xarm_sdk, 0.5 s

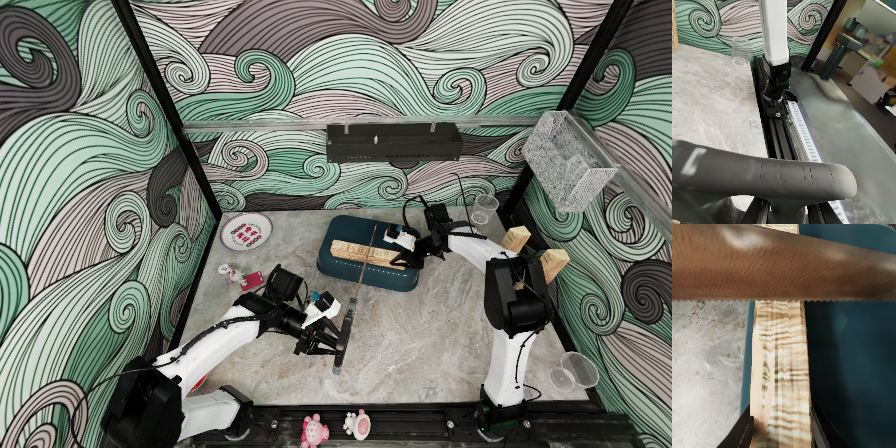R 427 -119 105, 18 68 -71, 97 -26 0, 35. L 121 50 197, -36 -90 -26, -89 25 37, 27. Camera -141 35 897, 67 3 -74, 1 -100 -3
right.set_servo_cartesian([426.7, -119.3, 104.6, 180.0, -45.1, 75.1])
right.set_gripper_position(317)
left.set_servo_cartesian([120.8, 50.0, 197.0, 125.0, -62.7, -53.8])
left.set_gripper_position(247)

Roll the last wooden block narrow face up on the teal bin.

right.set_servo_cartesian([429.6, -119.3, 104.6, 179.6, -45.2, 74.9])
right.set_gripper_position(0)
left.set_servo_cartesian([286.3, 9.2, 190.1, 128.0, -58.9, -54.6])
left.set_gripper_position(0)
